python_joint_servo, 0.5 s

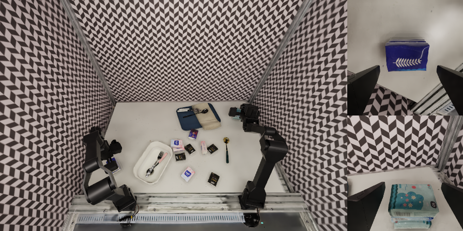R joints -11 119 68 31 0 0, 562 -413 110, 92 -18 -35, -19 -98 -1, 79. L joints 30 83 58 -65 -5 86, 194 433 93, -5 7 -100, -83 -55 0, 79. Camera -110 67 878, 63 0 -78, -1 -100 -1
right.servo_j([-0.194, 2.075, 1.181, 0.534, -0.006, 0.005])
right.gripper.move(0.079)
left.servo_j([0.520, 1.452, 1.007, -1.135, -0.085, 1.507])
left.gripper.move(0.079)

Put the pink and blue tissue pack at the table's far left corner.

right.servo_j([-0.193, 2.042, 1.194, 0.492, -0.005, 0.005])
right.gripper.move(0.080)
